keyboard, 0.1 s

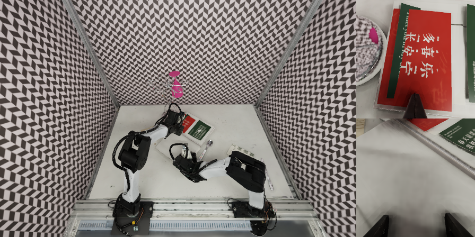R 36 851 397, -9 57 82, 99 -7 16, 65. L -5 819 574, 33 78 53, 85 0 -53, 0. Camera 881, -1 78 63, 100 1 0

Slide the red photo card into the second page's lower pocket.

R> x1
